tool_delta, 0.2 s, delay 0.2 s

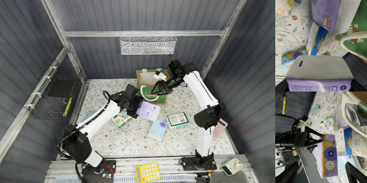R 109 591 470, -75 64 -14, 53 72 44, 85. L 11 685 424, 47 82 32, 35 -51 79, 86. Camera 881, -1 77 63, 100 1 0

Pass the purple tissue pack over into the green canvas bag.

R496498503501498500499 L496530479485500500460
